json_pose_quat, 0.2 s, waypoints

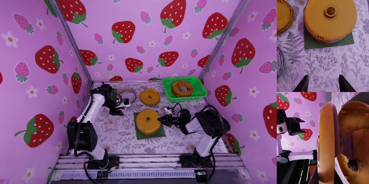R 254 -82 99, 11 99 -9, -2 -9 -100, 17. L 285 185 180, 1 -58 -82, -100 0 -1, 49. Camera -118 77 874, 64 -1 -77, -1 -100 0
{"right": {"position": [0.254, -0.082, 0.099], "rotation": [0.673, -0.737, 0.042, -0.033], "gripper": 0.017}, "left": {"position": [0.285, 0.185, 0.180], "rotation": [0.211, 0.675, -0.673, 0.217], "gripper": 0.049}}

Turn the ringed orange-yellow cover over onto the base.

{"right": {"position": [0.255, -0.082, 0.098], "rotation": [0.673, -0.737, 0.043, -0.034], "gripper": 0.000}, "left": {"position": [0.285, 0.185, 0.181], "rotation": [0.212, 0.675, -0.673, 0.217], "gripper": 0.050}}
